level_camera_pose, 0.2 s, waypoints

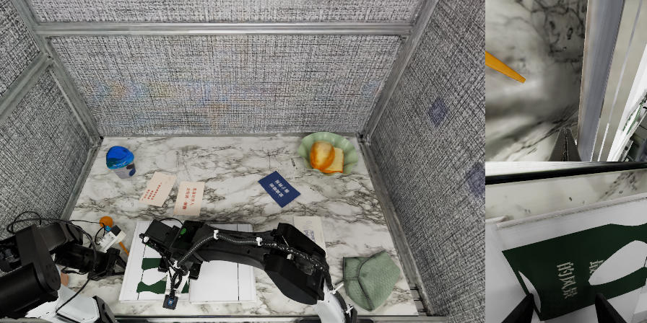R -186 817 278, -28 96 5, -95 -29 14, 60. L -348 857 286, 64 77 1, 77 -64 3, 0. Camera 888, 0 77 64, 100 0 0
R454704320472596505405471514060 L413714322564577501577436503000

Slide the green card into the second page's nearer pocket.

R458702318477597504404477514041
